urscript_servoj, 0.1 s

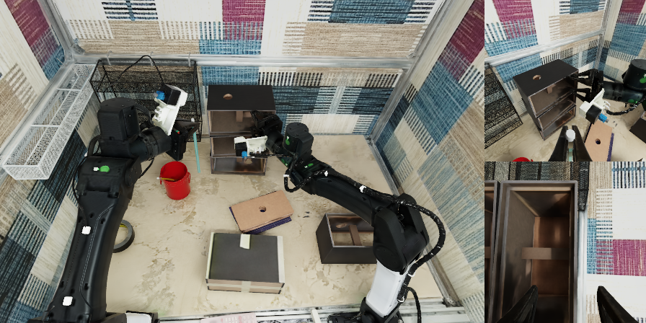R joints 31 106 84 22 1 -91, 506 -9 321, 87 50 -1, 1 1 100, 60. L joints -8 78 99 -38 36 10, 362 156 444, 68 -69 -25, -71 -71 1, 4. Camera -118 92 888, 64 -7 -77, -7 -100 3
servoj([0.5375, 1.8428, 1.4593, 0.3872, 0.0147, -1.5874]) # right
rq_move(92) # right
servoj([-0.1390, 1.3601, 1.7197, -0.6603, 0.6281, 0.1829]) # left
rq_move(244) # left

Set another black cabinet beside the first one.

servoj([0.5297, 1.9308, 1.5932, 0.3313, -0.0023, -1.5828]) # right
rq_move(91) # right
rq_move(255) # left
